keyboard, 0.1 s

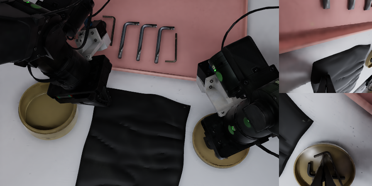R 158 682 252, -13 98 16, 90 5 43, 2. L -43 683 318, 50 86 -10, 85 -51 -15, 0. Camera 701, 2 90 44, 100 -3 0

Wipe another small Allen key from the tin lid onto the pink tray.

R> d1 r3 s1 x2
